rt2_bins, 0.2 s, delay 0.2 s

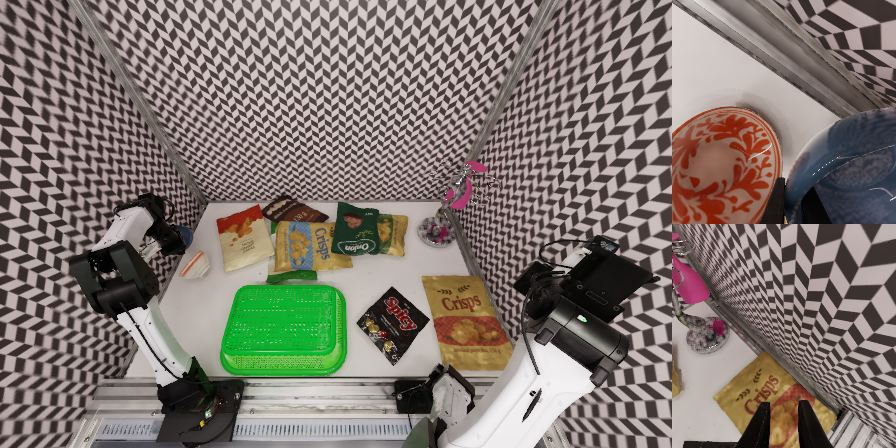R 171 -483 345, 56 -58 -59, -72 -70 0, 18. L 416 506 92, 12 11 -99, 80 58 16, 10. Camera -45 -55 793, 64 1 -77, 0 -100 -1

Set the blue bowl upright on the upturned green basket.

0 128 128 128 128 128 128 202 120 95 142 128 129 120 247
